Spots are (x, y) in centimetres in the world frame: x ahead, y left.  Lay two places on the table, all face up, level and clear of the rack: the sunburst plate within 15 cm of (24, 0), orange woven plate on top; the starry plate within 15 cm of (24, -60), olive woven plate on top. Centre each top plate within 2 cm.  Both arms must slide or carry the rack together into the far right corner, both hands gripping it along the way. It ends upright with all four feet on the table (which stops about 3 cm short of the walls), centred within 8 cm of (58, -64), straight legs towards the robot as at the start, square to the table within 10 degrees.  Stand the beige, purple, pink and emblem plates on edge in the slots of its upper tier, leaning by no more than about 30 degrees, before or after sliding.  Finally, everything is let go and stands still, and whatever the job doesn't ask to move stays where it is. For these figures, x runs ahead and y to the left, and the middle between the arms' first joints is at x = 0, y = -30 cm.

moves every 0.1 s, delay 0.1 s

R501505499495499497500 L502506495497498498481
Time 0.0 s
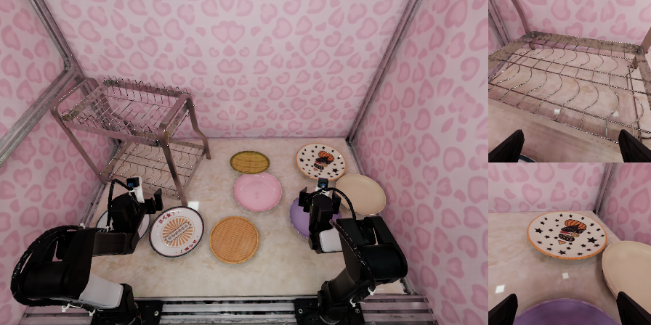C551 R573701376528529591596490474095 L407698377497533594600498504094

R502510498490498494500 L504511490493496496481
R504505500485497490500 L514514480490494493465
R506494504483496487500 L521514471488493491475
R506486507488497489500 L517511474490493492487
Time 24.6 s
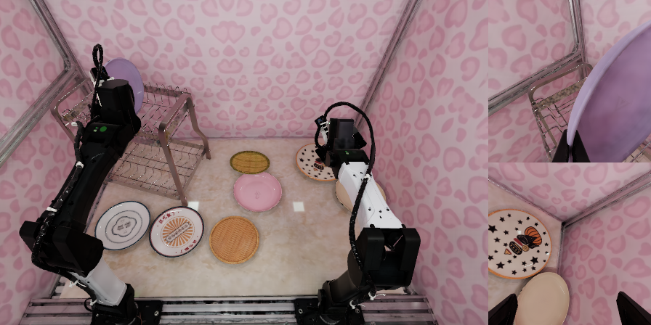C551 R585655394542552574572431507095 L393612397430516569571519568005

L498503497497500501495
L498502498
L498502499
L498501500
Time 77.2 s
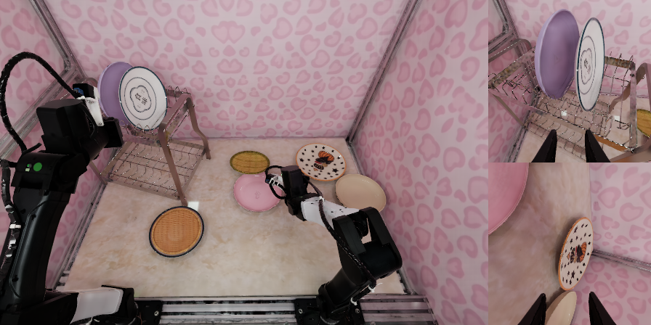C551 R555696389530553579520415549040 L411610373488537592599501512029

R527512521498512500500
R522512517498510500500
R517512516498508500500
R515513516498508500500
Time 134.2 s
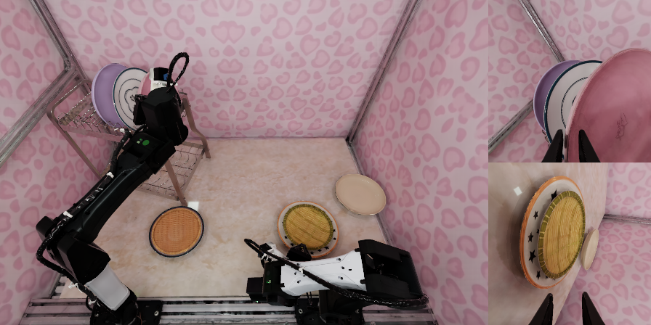C551 R546696319540549577521413545026 L428603390434501576566549557017

L500501500500500500512
L499499499500500500506
hold
hold
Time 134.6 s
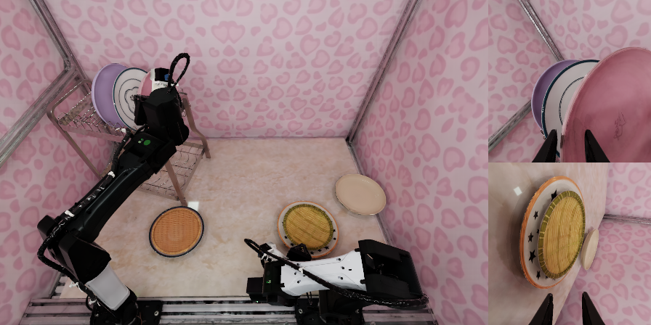C551 R546696319540549577521413545026 L428603390435501576566549556029

hold
L501499497
L503499495
L506499490
L510499484
L508498473500502500500
L503494466500504500500
L497490467502503499500
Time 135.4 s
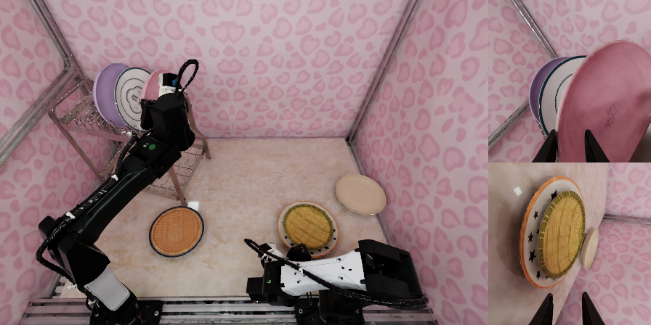C551 R546696319540549577521413545026 L434606386438502579568552552029

L492486469503503498500
L491489474502503499500
L493494479501503499500
L495495482500503500500
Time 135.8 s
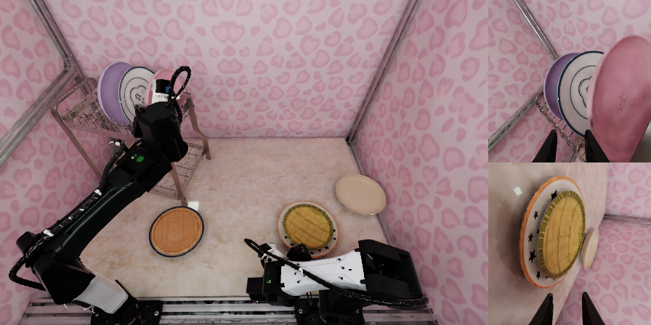C551 R546696319540549577521413545026 L431603378441502581571549551029

L497496485500503500500
L498497488
L497498489500503500500
L496498488500503500500
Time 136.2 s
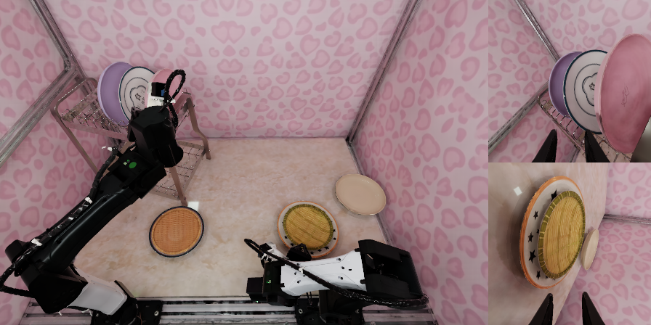C551 R546696319540549577521413545026 L431602375443502582572549549029

L496497487500504500500
L496496488501503500500
L497496491
L498497494
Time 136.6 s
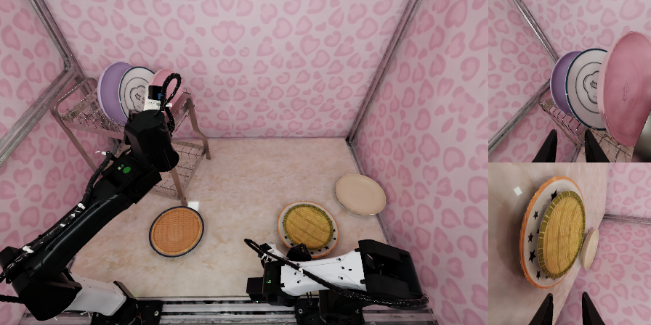C551 R546696319540549577521413545026 L430602372445502583573550547029

L499496496
L499496496
L499496496
L499496497
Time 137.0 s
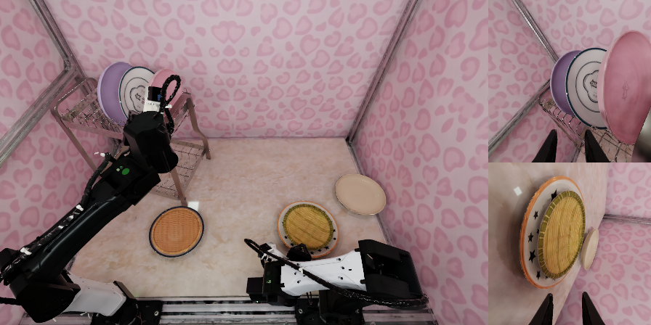C551 R546696319540549577521413545026 L430602372445502584573550547029

L499497498
hold
hold
hold
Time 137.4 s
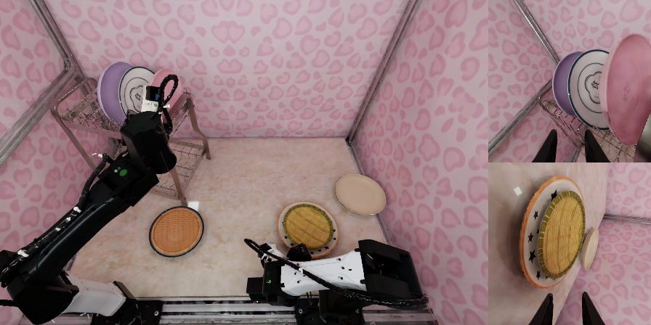C551 R546696319540549577521413545026 L430601371445501584573549547029

hold
R500498504499500498491
R500497509498499497491
R502494520497502497485
R503490531497505500490
R505486539498508502489
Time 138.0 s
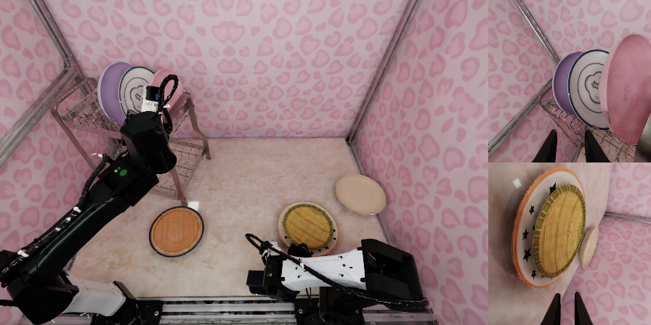C551 R549696323547551572520414548007 L430601371445501584573549547029

R504485543499508504494
R504486542499506504500
R506488542500506504500
R508488543501507505500
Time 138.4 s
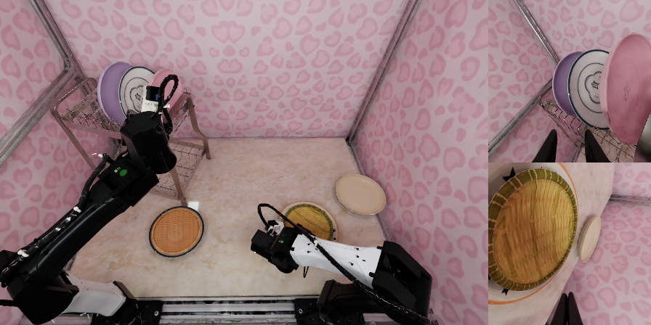C551 R555693334556555563528417548000 L430601371445501584573549547029

R510488545502509505500
R503491535502505505500
R505495535501504505500
R509497536501505506500
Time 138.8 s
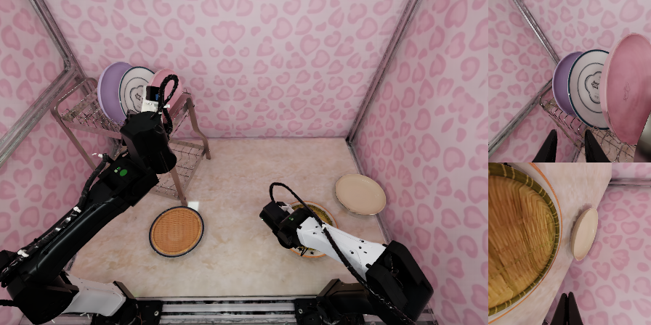C551 R561691344562555556533417545000 L430601371445501584573549547029

R516496542501509507500
R508495535502506507500
R508496536503505507500
R512498537503505507500
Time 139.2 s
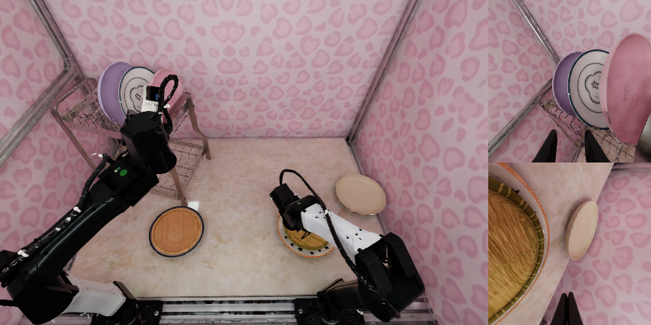C551 R568691352567557548539419543000 L430601371445501584573549547029

R519499543502508507500
R512497535503505506500
R510497536504504506500
R514498536504504507500
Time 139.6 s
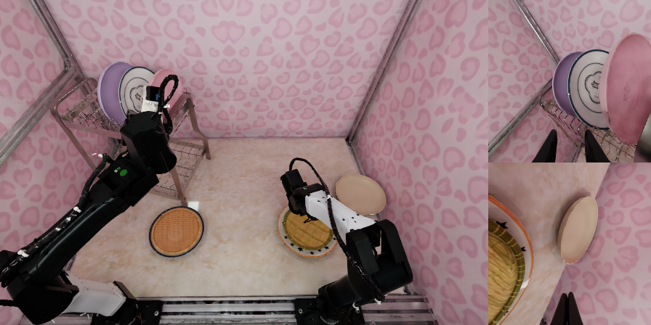C551 R575691360570559540545420541000 L430601371445501584573549547029

R521499542504506507500
R526500544504507507500
R524500545504506506500
R523500545504505506500
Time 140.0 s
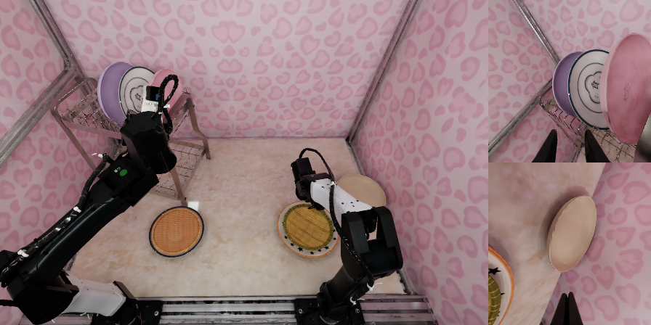C551 R585692369572562531551422537000 L430601371445501584573549547029

R525501545504505506500
R527502544504505506500
R527503543504505506500
R527504542504505506500
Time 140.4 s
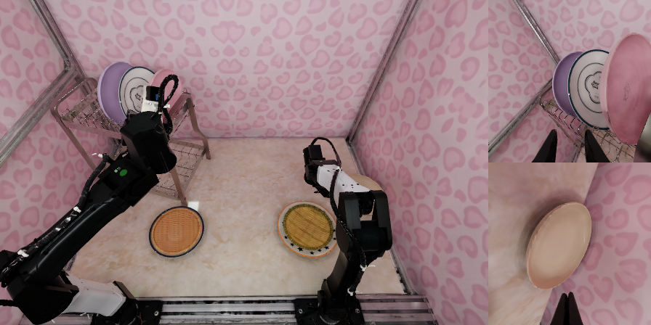C551 R595694380573564525556424533000 L430601371445501584573549547029

R528505540504505506500
R528507538503505506500
R529509537502505506500
R529511536502505505500
